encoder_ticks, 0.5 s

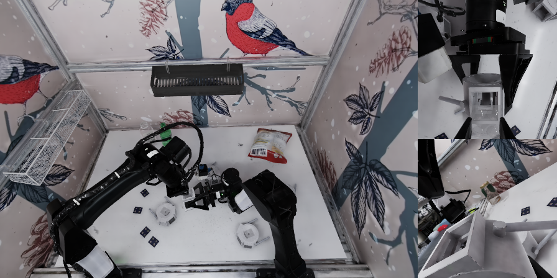R joints 32 121 45 73 -74 33, 254 36 122, -26 96 -1, 78 21 -59, 78. L joints -41 97 95 -73 10 33, 254 46 208, 8 -29 -95, -97 -25 0, 28. Camera -97 -62 895, 65 2 -76, 0 -100 -3
2408,3427,2556,2883,1204,2421,78,1585,3155,3134,1218,2163,2426,28

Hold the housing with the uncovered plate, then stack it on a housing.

2408,3419,2557,2868,1204,2411,66,1585,3166,3129,1220,2161,2421,23
